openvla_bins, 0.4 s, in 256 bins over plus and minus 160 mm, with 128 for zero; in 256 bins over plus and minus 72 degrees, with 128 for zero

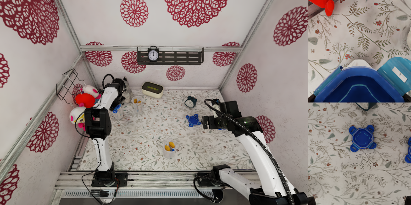R 318 105 718, -6 9 99, 100 -7 6, 92. L -290 20 940, -36 41 84, 54 -64 54, 86. Camera 879, 0 -64 -77

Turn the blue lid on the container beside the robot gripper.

128 128 128 128 128 128 255 130 118 126 129 140 143 216
